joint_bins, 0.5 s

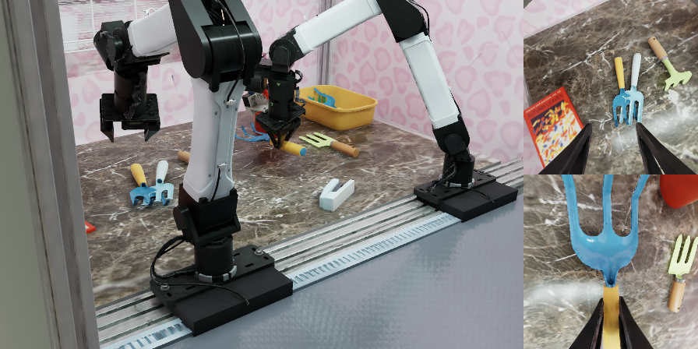R joints 42 117 85 -54 21 33, 337 -89 63, 29 -22 -93, 9 -96 26, 20. L joints 1 78 56 -37 9 21, 340 284 154, 52 -15 -84, -37 -93 -6, 58. Camera -725 739 562, 74 -54 -40, -59 -81 1

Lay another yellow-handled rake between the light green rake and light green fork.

128 133 123 139 128 128 0 128 128 128 128 128 128 154
